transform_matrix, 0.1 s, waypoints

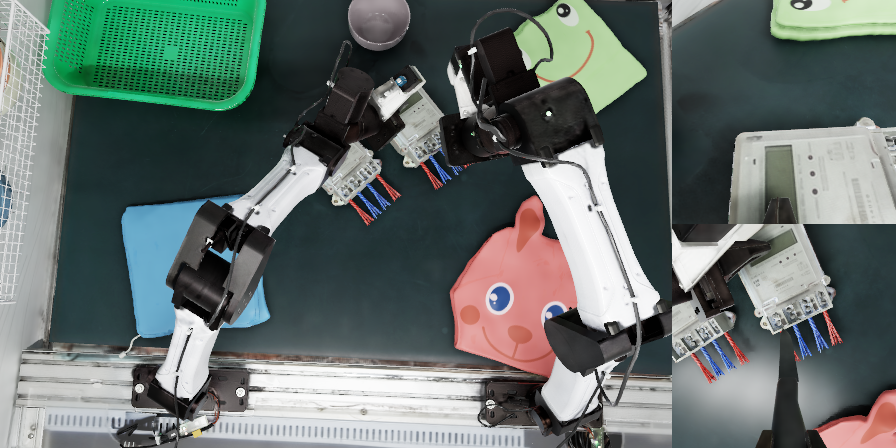R 401 -110 222, 19 11 -98, 24 -97 -6, 18. L 511 -40 64, 48 -67 -57, -82 -58 -1, 0. Camera 175 59 940, 13 1 -99, 4 -100 0
right matrix: 0.951 0.242 0.190 0.401 0.225 -0.968 0.107 -0.110 0.210 -0.059 -0.976 0.222; gripper: 0.018
left matrix: 0.323 -0.815 0.481 0.511 -0.470 -0.579 -0.666 -0.040 0.822 -0.012 -0.570 0.064; gripper: 0.000

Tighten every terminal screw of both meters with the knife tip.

right matrix: 0.563 0.799 0.212 0.394 0.797 -0.592 0.117 -0.104 0.219 0.103 -0.970 0.238; gripper: 0.000
left matrix: 0.353 -0.818 0.453 0.506 -0.490 -0.574 -0.656 -0.038 0.797 0.010 -0.604 0.054
